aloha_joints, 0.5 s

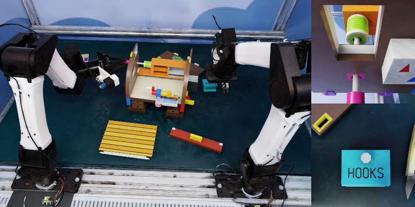R joints 11 93 61 -26 3 5, 388 -237 88, 50 4 -87, 8 -100 0, 35. L joints -4 116 45 73 63 89, 409 118 142, 38 -93 0, 1 0 -100, 13. Camera -296 -34 686, 67 3 -74, 4 -100 0
[-0.076, 2.018, 0.792, 1.268, 1.094, 1.554, 0.14, 0.199, 1.627, 1.068, -0.462, 0.055, 0.095, 0.36]

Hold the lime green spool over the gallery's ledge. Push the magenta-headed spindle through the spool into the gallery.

[-0.109, 2.016, 0.781, 1.278, 1.068, 1.554, 0.00, 0.199, 1.627, 1.068, -0.462, 0.055, 0.095, 0.37]
